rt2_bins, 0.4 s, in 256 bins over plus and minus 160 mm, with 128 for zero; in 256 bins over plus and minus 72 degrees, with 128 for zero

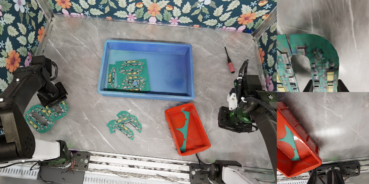R 170 -293 154, -1 1 -100, -17 -99 0, 18. L 229 370 52, -2 0 -100, 66 -75 -1, 32. Camera -10 16 824, 38 2 -92, 10 -99 2

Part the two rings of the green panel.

0 128 128 128 128 128 128 206 130 131 112 127 128 132 195
